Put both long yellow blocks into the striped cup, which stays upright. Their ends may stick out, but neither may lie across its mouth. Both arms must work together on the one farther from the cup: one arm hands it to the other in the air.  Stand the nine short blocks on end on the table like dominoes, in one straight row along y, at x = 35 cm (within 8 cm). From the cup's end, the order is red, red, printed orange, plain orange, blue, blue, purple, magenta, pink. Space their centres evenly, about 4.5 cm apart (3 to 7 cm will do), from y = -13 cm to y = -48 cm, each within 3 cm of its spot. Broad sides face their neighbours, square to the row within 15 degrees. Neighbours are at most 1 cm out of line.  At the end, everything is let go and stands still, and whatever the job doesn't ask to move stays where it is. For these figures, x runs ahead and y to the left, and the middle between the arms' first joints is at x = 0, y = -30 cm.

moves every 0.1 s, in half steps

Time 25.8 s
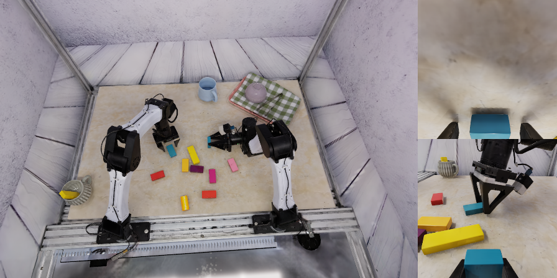C561 R499727371400506493493500600028 L453739366510597477591501541052

R496502502
hold
hold
hold
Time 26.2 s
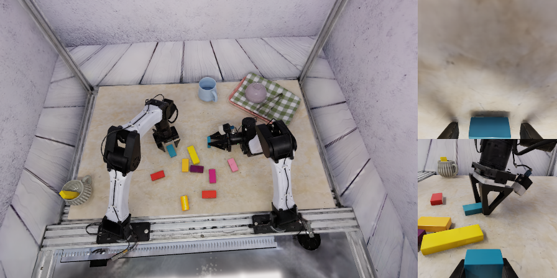C561 R499727371400506493493500600028 L453739366510597477591500541052

hold
hold
R500502500498500501532 L500498500499500498468
R500502500498500501532 L500498500499500498468
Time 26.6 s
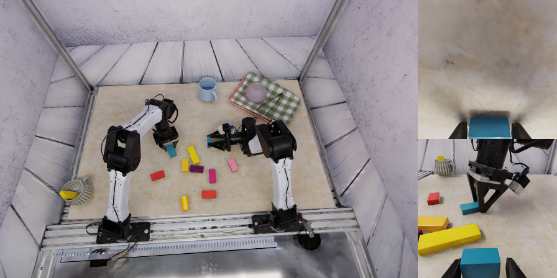C561 R499728372400507495495501600049 L453739366510597477591500541033

R502500499501500502520 L500498500499500498483
R503496494 L498498501498500501491
R503492494504494503500 L498498501498500501491
R503492494505494504500 L498498501498500501492
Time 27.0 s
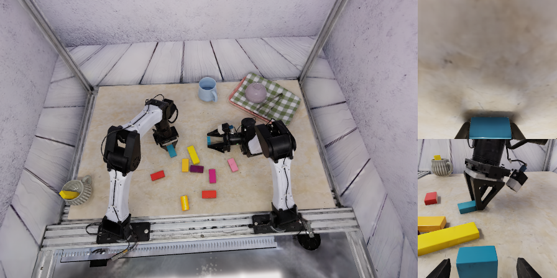C561 R498729372400508496496502600059 L454739366510597477591500541029

R522484495505500504500
R540474499504508503500
R542464498504508498500 L498476501
R538444502506506494500 L498454501
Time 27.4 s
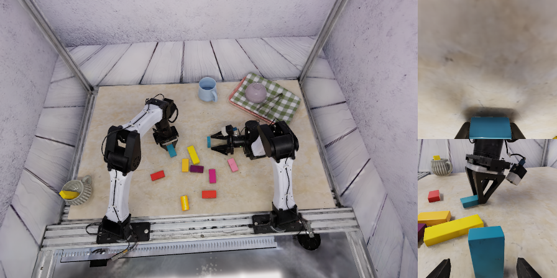C561 R502730370400508498499506600059 L454739366510597476591501541029

R523420501513502491500 L500440500511514503490
R519418492511500487500 L502434499523528508490
R509430475504500477500 L505430497535544510490
R502440462499502469500 L513420502548558513490
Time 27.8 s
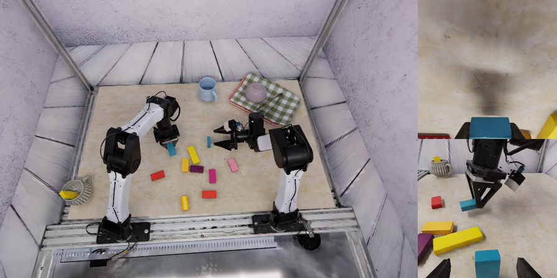C561 R506718370401513500500500600059 L454733365506598479594501534029

R478450430497506454500 L518424513558564509490
R454458400498508437500 L522436524563566507490
R442494381497510431500 L525452529564566501490
R446532381492514427500 L529458537567566498490
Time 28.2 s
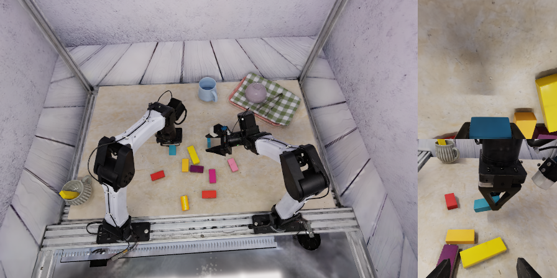C561 R497707357406535501499497600059 L458725363500600500600500503029

R471574409489518431500 L536460542569566492490
R486590433489522438500 L543456549572568486490
R503580460494522451500 L551454552572568481490
R507562476499518462500 L556454552572568477490
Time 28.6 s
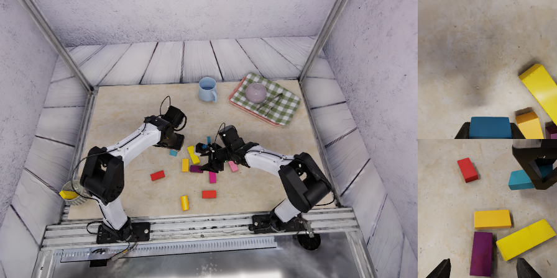C561 R490721341423564501503502600059 L461725364509597524595499467029

R507540492502514474500 L565452551571568468490
R506528499503510480500 L570450548569570464490
R508520502500508488500 L574446548567570456490
R509512500500506491500 L576442547567572452490
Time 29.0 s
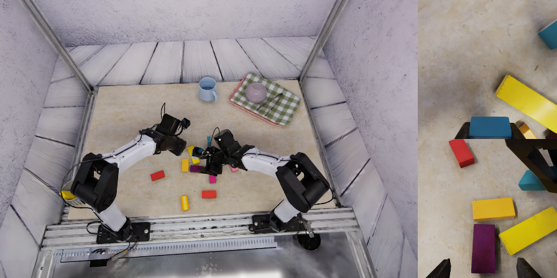C561 R490725340429570505507501600059 L469727366532588536579496439029

R506506499500504496500 L571440546565570448490
R505502497 L570436541563570445490
R503500496 L572434536561572441490
R503498496 L574444530556572440490
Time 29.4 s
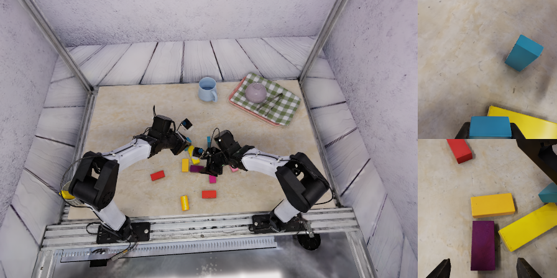C561 R491726340430571505508501600059 L477725370562569537557494418029

R501496497 L565460519547570440490
R502496499 L559468509542568443490
R502496499 L550464504538562445490
R502496499 L543468499534558450490
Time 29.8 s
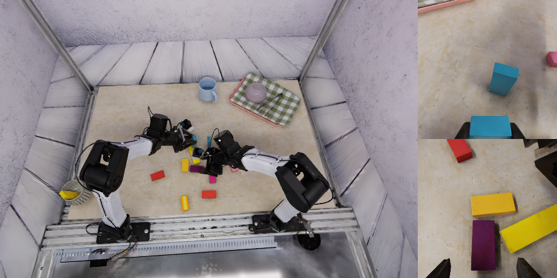C561 R491726340430572505508501600059 L485725373585547523530492405029

R502494499 L535474497527550458490
R500494500 L525478495524542464490
R500494500 L517478493521532472490
R498494501 L511478494519524476490
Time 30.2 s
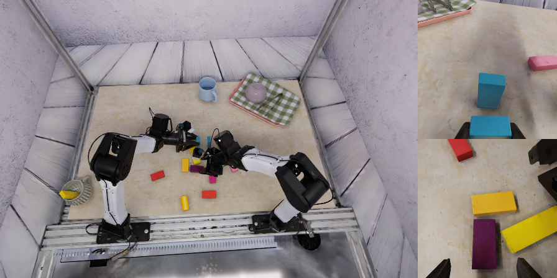C561 R491726340431572505508501600059 L489727372593535509513491401029

R498494501 L507468501522516481490
R500496500 L504462507524512485490
L503462510523508488490
L501466511521506488490
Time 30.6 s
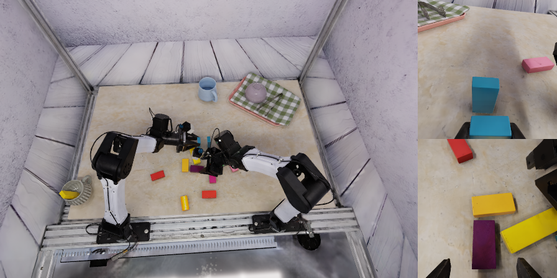C561 R491725340430571505508501600059 L489727371595531505508492401029

L500468509519506489490
L499470510518504490490
L499476507514504492490
L501480506513502495490
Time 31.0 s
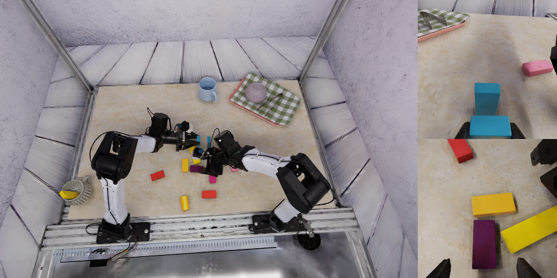C561 R491725340430571505508501600059 L489724372596527505506497400029

L502486504510502497490
L501492502
L500496500
hold
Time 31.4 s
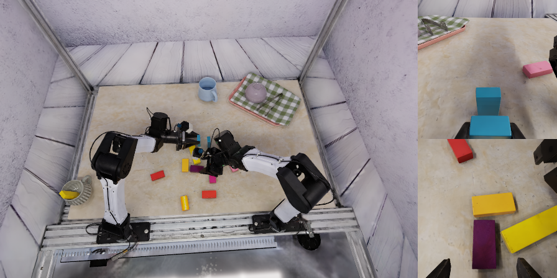C561 R491725340430571505508501600059 L490723372597525505505500400029

hold
hold
R498514501500500500493 L503510501
R496530502500500500493 L507522501
R496544502 L509530500
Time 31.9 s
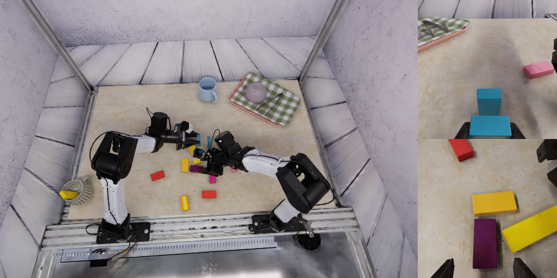C561 R491727340430571506508500600053 L490723373597525506505502400029

R496554505 L508540498
R494554506 L505540497495498503490
R492546507 L504536498495498503490
R491532509 L504528498495498503490
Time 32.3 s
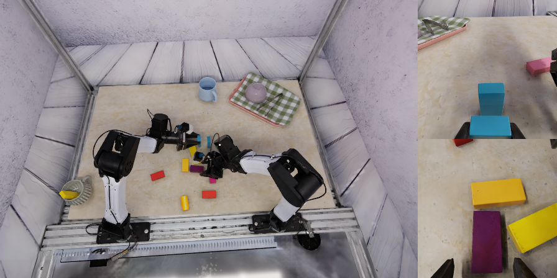C561 R491734339431572505508501600053 L490726373597524506505503400029

R493524508 L503526496495498503490
R495518507 L503524496492498502490
R496516505 L503522496492498502490
R497516504 L503522496492498502490
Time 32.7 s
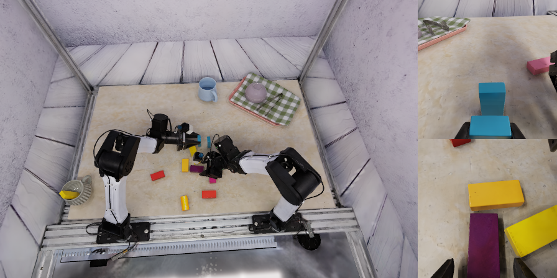C561 R491734340430571506508500600053 L490726373597524506505504400029

R498516501 L503522494492498502490
R500518500 L502520495492498502490
R500518500 L503514496495498503490
R500516500 L503510496
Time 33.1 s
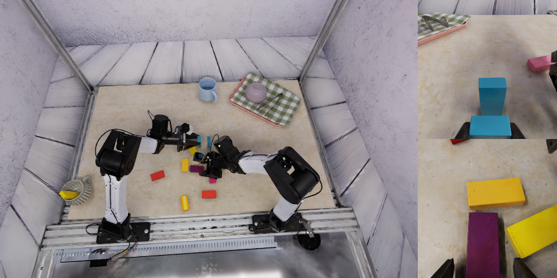C561 R490736340430571506508500600053 L490728373597525506506501400029

R500508500 L503508496
L502506495
L500504496
L499504498
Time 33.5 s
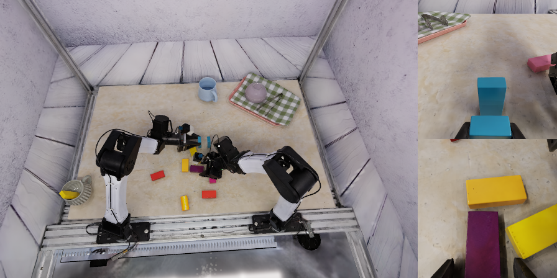C561 R490736340430571506508500600053 L490728373597525506506501400029

L499504498
L499504498
hold
hold
L499504498
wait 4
R500500500500500500466 L499502498498500501532
R500500500500500500466 L499502498498500501532
R500500500500500500483 L500500500500500500520
